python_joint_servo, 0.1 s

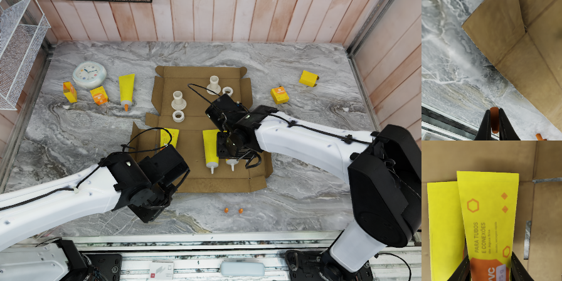R joints 41 105 68 -40 8 41, 300 -76 42, 26 4 -96, -1 -100 -5, 40. L joints -52 82 46 -48 0 -100, 151 113 44, 6 -9 -99, 74 -66 11, 11. Camera -5 8 702, 45 -3 -89, -2 -100 3
right.servo_j([0.715, 1.833, 1.193, -0.690, 0.148, 0.711])
right.gripper.move(0.040)
left.servo_j([-0.900, 1.435, 0.801, -0.829, 0.002, -1.739])
left.gripper.move(0.011)

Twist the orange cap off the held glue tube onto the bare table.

right.servo_j([0.704, 1.861, 1.158, -0.674, 0.173, 0.702])
right.gripper.move(0.033)
left.servo_j([-0.891, 1.471, 0.765, -0.853, 0.008, -1.722])
left.gripper.move(0.000)
